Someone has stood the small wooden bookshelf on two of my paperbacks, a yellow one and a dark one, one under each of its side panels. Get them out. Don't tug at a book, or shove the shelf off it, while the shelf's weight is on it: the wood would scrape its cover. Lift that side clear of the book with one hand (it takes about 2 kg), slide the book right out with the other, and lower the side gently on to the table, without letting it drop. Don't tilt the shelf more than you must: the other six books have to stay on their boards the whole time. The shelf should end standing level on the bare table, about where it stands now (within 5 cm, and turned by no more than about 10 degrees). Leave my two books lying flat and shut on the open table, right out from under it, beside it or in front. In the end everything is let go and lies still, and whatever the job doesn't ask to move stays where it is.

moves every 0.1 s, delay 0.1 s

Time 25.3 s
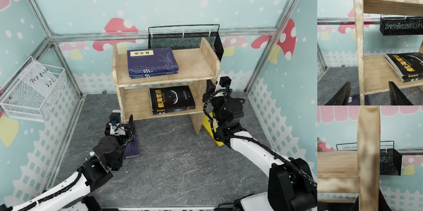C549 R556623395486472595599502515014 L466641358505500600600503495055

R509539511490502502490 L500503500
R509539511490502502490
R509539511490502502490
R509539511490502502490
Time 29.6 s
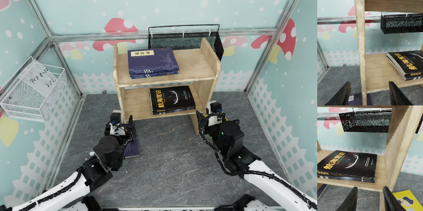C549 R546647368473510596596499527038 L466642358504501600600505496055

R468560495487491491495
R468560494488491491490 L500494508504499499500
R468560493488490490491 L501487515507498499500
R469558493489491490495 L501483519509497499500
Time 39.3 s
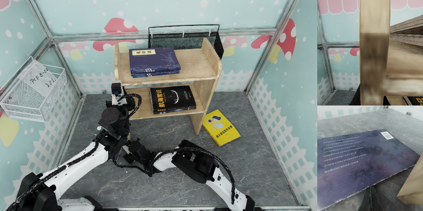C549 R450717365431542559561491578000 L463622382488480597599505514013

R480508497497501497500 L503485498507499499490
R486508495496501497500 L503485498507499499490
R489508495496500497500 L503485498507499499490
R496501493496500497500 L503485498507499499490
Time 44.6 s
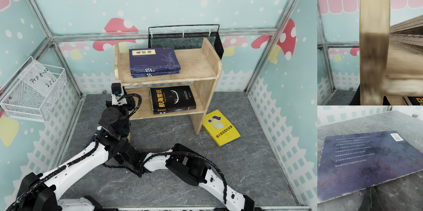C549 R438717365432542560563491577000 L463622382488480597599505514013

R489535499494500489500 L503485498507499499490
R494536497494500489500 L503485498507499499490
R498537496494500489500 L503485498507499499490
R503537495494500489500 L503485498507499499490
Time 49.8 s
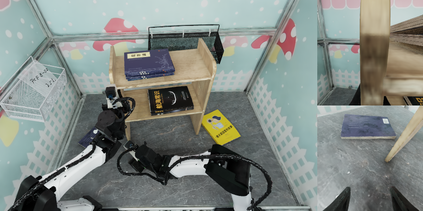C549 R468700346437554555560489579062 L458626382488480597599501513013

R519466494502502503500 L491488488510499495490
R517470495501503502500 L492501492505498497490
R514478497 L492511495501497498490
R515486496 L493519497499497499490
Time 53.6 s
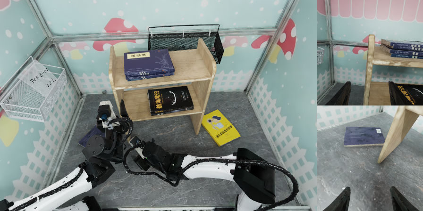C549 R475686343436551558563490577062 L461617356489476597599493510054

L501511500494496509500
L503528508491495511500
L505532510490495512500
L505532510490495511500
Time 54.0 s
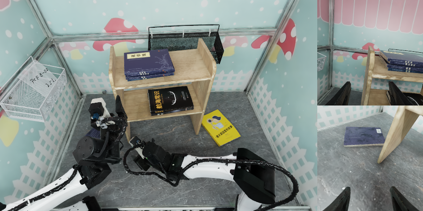C549 R475686343436551558563490577062 L460609352489473596599489509054

L506532510490496511500
L505530509491497510500
L504524506493498508500
L503516504495498505500
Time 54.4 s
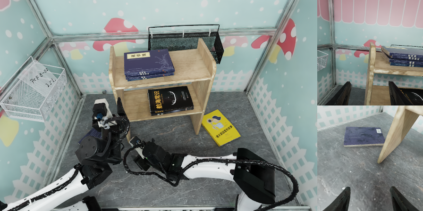C549 R475686343436551558563490577062 L461613354488477596599496512054

L501508502498499502500
hold
L498498499
L499497498
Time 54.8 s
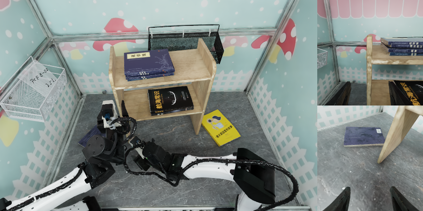C549 R475686343436551558563490577062 L462618355488480597599502513054

L499496498
L499496499
L499497499
L499497499
L499498499
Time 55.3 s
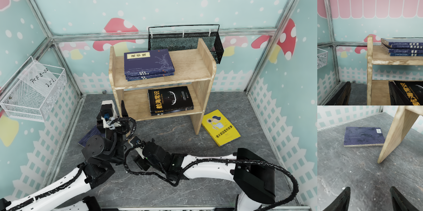C549 R475686343436551558563490577062 L462618355487480597599501513054

L499498500
hold
hold
hold
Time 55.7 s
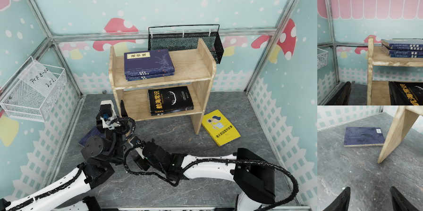C549 R475686343436551558563490577062 L462617355487479597599500513054

hold
hold
hold
hold
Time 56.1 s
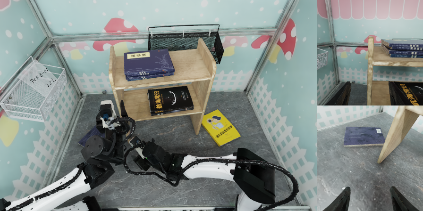C549 R475686343436551558562490577062 L462617355487479597599500513054

hold
hold
hold
hold
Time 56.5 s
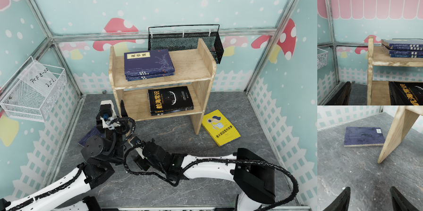C549 R475686343436551558562490577062 L462617355487479597599500513054

hold
hold
hold
hold
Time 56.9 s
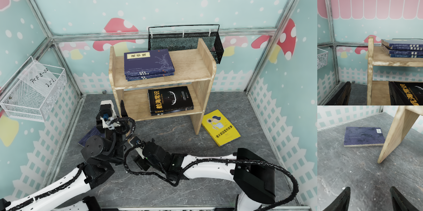C549 R475686343436551558562490577062 L462617355487479597599500513054

done
